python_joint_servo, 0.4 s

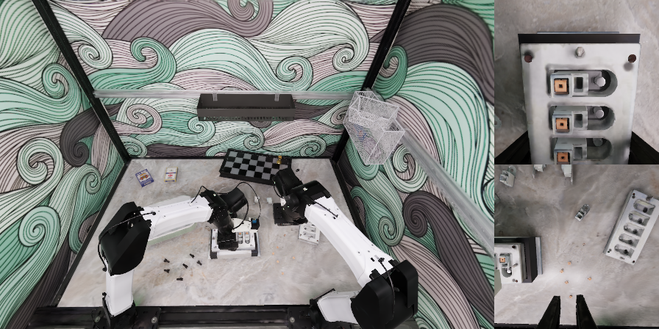R joints 24 78 71 -68 5 21, 260 -200 188, 29 4 -96, 6 -100 -2, 15. L joints -48 113 84 -51 8 36, 248 -20 68, 0 -22 -97, -100 -7 1, 80. Camera -123 -65 854, 69 -1 -72, 0 -100 1
right.servo_j([0.425, 1.355, 1.242, -1.178, 0.082, 0.361])
right.gripper.move(0.015)
left.servo_j([-0.844, 1.978, 1.467, -0.894, 0.145, 0.634])
left.gripper.move(0.080)

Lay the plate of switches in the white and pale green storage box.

left.servo_j([-0.844, 1.950, 1.464, -0.885, 0.145, 0.640])
left.gripper.move(0.060)
